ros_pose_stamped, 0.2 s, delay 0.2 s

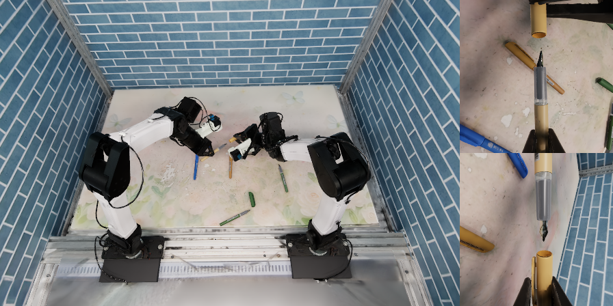R 385 -54 104, 49 71 -50, 42 32 85, 16. L 317 51 109, -1 -52 -86, -73 -58 35, 10. Camera -182 -33 898, 53 1 -85, -1 -100 -2
right_pose: {position: {x: 0.3854, y: -0.0540, z: 0.1043}, orientation: {x: 0.325, y: 0.804, z: 0.485, w: 0.110}}
right_gripper: {position: 0.0163}
left_pose: {position: {x: 0.3165, y: 0.0511, z: 0.1090}, orientation: {x: 0.882, y: -0.387, z: 0.105, w: 0.247}}
left_gripper: {position: 0.0101}

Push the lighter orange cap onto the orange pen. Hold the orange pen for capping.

right_pose: {position: {x: 0.3808, y: -0.0473, z: 0.1045}, orientation: {x: 0.320, y: 0.806, z: 0.486, w: 0.107}}
right_gripper: {position: 0.0000}
left_pose: {position: {x: 0.3167, y: 0.0514, z: 0.1088}, orientation: {x: 0.883, y: -0.387, z: 0.105, w: 0.246}}
left_gripper: {position: 0.0000}
